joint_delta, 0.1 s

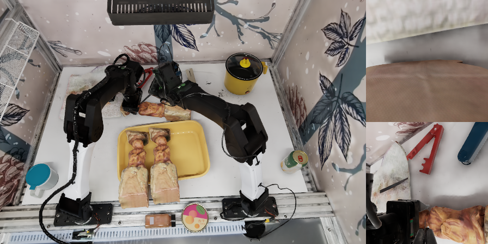R joints 38 115 93 -20 4 56, 447 36 164, 62 42 -66, -11 -79 -60, 1. L joints -19 136 115 -64 0 -101, 452 144 30, 8 -1 -100, 99 -14 8, 52. Camera -129 -45 883, 50 -3 -86, -4 -100 1

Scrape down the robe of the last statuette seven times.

R481458440510485479499 L500500500500500500459
